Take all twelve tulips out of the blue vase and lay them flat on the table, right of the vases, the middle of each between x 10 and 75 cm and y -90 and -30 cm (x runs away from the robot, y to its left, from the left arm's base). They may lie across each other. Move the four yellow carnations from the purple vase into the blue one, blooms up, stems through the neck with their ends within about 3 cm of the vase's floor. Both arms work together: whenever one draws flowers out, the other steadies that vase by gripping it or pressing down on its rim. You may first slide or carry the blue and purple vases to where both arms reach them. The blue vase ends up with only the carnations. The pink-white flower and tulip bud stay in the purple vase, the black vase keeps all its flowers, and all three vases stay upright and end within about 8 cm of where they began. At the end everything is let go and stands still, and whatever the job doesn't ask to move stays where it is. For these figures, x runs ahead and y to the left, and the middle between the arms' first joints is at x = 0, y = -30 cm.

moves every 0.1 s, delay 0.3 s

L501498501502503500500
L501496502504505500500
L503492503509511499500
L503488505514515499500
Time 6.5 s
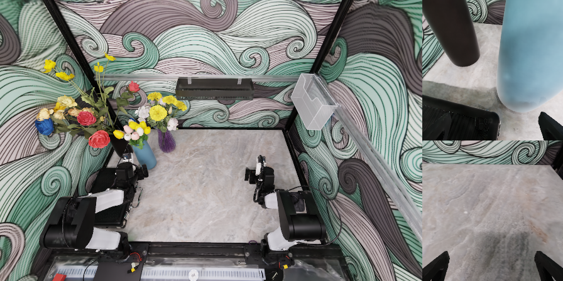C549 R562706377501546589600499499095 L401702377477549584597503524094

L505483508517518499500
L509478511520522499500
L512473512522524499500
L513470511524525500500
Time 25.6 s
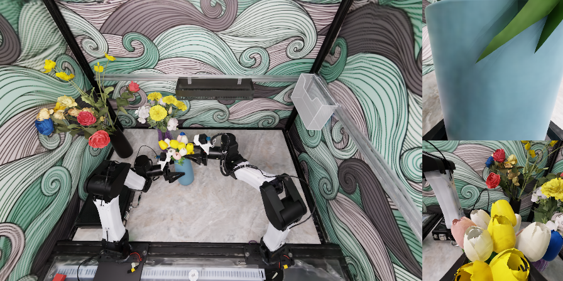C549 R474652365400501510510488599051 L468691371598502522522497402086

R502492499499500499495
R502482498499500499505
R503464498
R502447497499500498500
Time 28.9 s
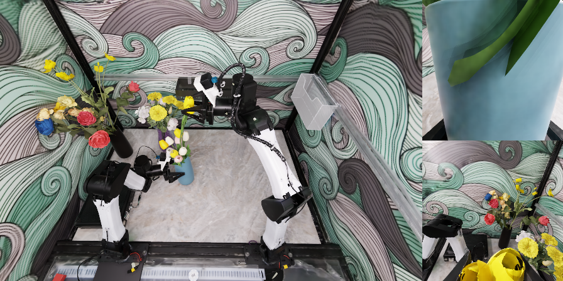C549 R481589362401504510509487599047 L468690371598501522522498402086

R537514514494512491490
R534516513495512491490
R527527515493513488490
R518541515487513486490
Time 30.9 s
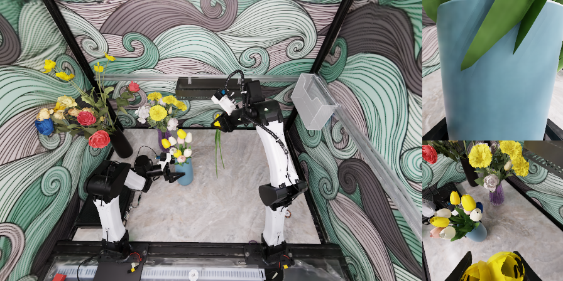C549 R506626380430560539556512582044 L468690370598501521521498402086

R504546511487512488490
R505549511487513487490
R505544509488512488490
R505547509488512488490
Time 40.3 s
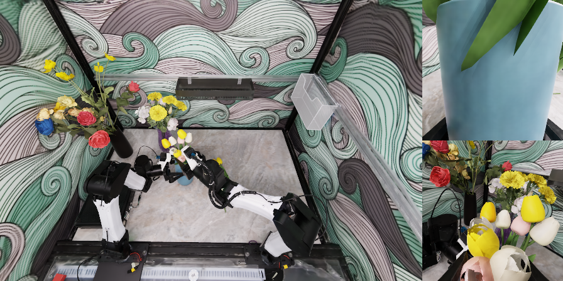C549 R471652360428502570569489572053 L468690370598501521521498402086

R500502500499499499495
R500492498499500500495
R501482497499500500505
R502464497498500499500
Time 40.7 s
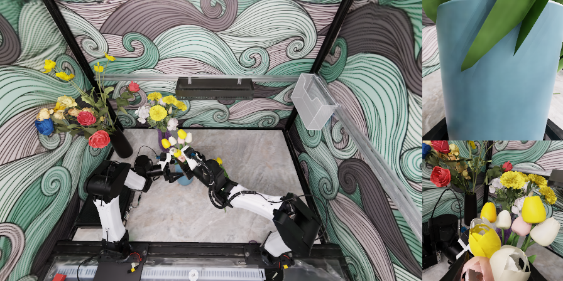C549 R471652360428502569569489572051 L468690370598501521521498402086

R503448497
R504433496498500500500
R505430496497500500500
R506434496495500498500
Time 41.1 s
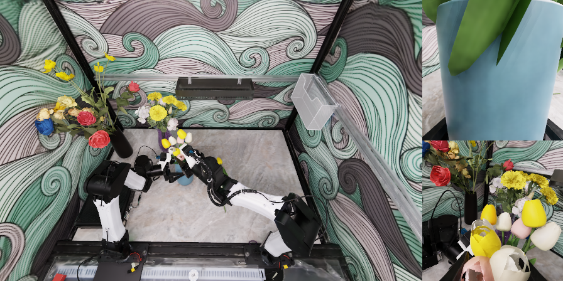C549 R470648361428505569568489572051 L468690370598501521521498402086

R507440496493500497500
R506455496493500497500
R504471497492500496500
R501497499492500495500
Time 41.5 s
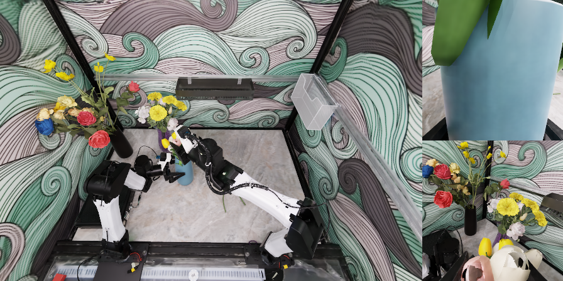C549 R469624361428504569568489572051 L468690370598501521521498402086

R500510500493500496500
R501513499494500497500
R501509499495500499500
R501507499496500499500
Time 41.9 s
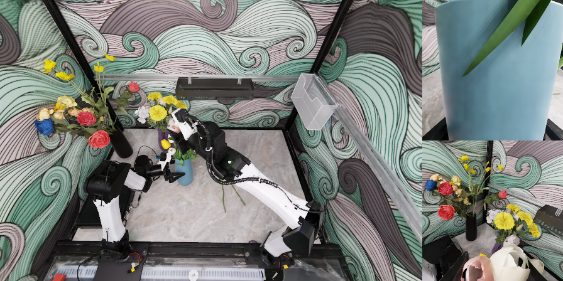C549 R470611361428506569568489572051 L468690370598501521521498402086

R501505499497500500500
R501503499
hold
hold
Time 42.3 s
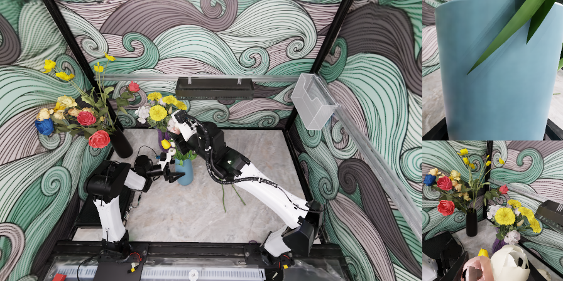C549 R470613361428510569568490573051 L468690370598501521521498402086

hold
hold
hold
hold
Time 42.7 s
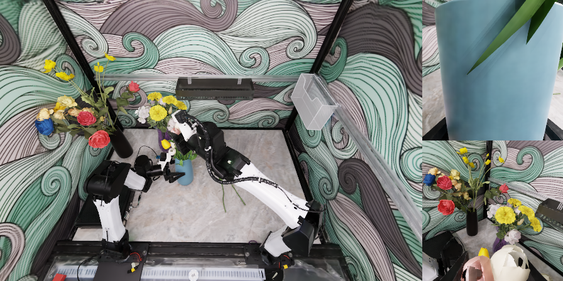C549 R470613361428511569568491573051 L468690370598501521521498402086

hold
hold
hold
R501498499
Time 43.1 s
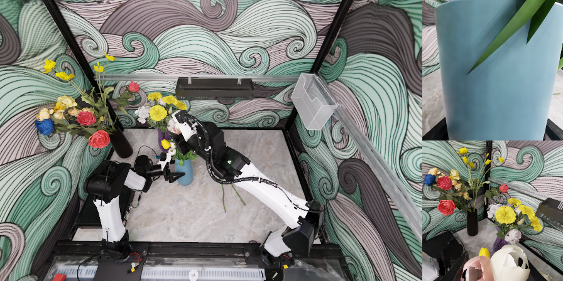C549 R470614361428511569568492573051 L468690370598501521521498402086

R501497499
R501497499
R501497499
R503484497501500500490
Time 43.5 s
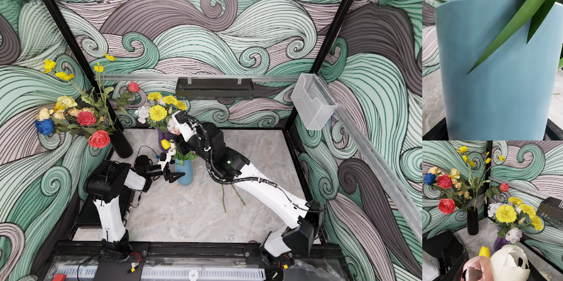C549 R470614361428511568568492573051 L468690370598501521521498402086

R504470494
R507448492
R508434491
R508445497
R506467502497501496490
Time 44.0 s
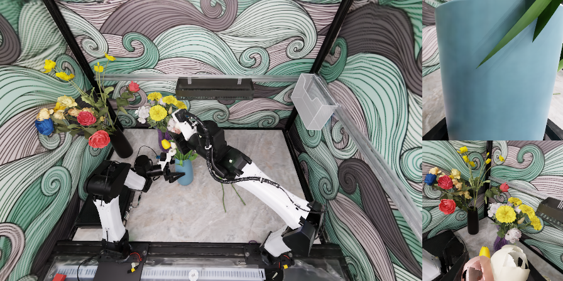C549 R471610360428511568568492573050 L468690370598501521521498402086

R513494511492502492490
R522508519488503490490
R526514520488503490490
R530522520487504489490
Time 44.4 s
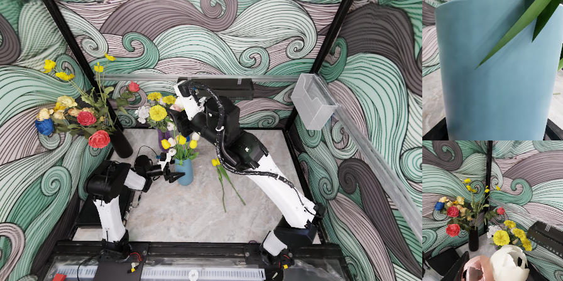C549 R475583356427501569568492573050 L468690370598501521521498402086

R529531518485503489490
R529538519483503489490
R520536517486503490490
R518547520485505487490
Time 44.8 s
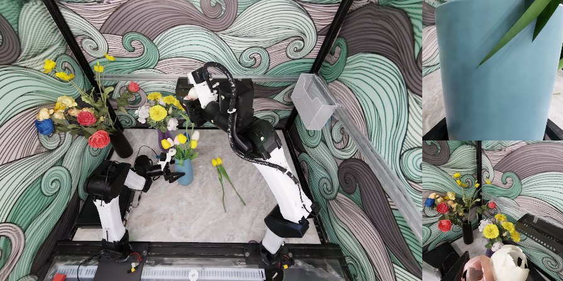C549 R486581361431510571571495570050 L468690370598501521521498402086

R516555524484506485490
R519560528483507484490
R520565530482507483490
R518567529481507483490
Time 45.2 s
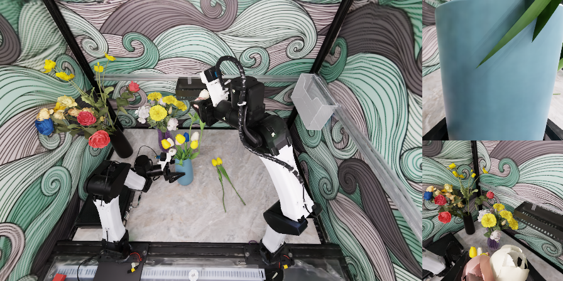C549 R493586363432520570572501570050 L468690371598501521521498402086

R519568529481507482490
R516564526482506484490
R516559523483505486490
R517556521483504487490
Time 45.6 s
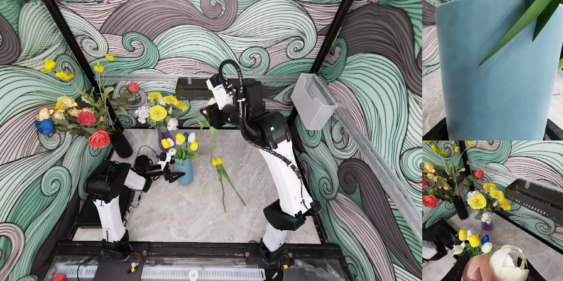C549 R500599370439538570576503564050 L468690371598501522522497402086

R512542517488503490490
R511542517488503491490
R512542516488503491490
R516547519486504490490
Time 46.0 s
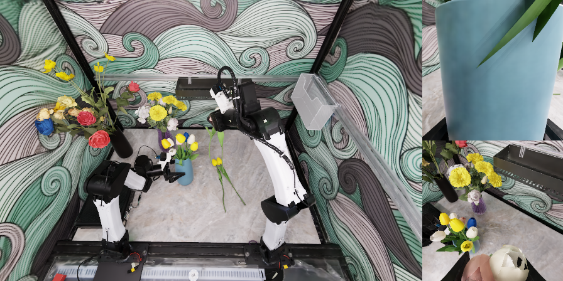C549 R506614376449556565580504559050 L468690371598501521521497402086

R512543517488503491490
R512546517487503490490
R514545516487503490490
R518548519486504490490
